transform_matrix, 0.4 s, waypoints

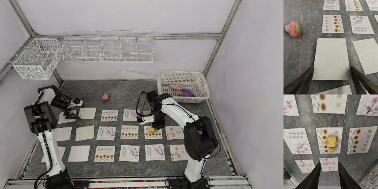R 299 -162 91, 0 -1 -100, 100 0 0, 41. L 432 335 38, -2 -72 -70, -100 1 2, 88. Camera -109 -56 883, 63 -2 -78, -2 -100 1
right matrix: 0.005 1.000 -0.004 0.299 1.000 -0.005 -0.009 -0.162 -0.009 -0.004 -1.000 0.091; gripper: 0.041
left matrix: 0.003 -1.000 -0.020 0.432 -0.698 0.012 -0.716 0.335 0.716 0.016 -0.698 0.038; gripper: 0.088

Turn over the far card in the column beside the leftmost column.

right matrix: 0.007 1.000 -0.004 0.299 1.000 -0.007 -0.009 -0.162 -0.009 -0.004 -1.000 0.091
left matrix: 0.461 -0.888 -0.002 0.432 -0.581 -0.300 -0.757 0.326 0.671 0.350 -0.654 0.061; gripper: 0.085
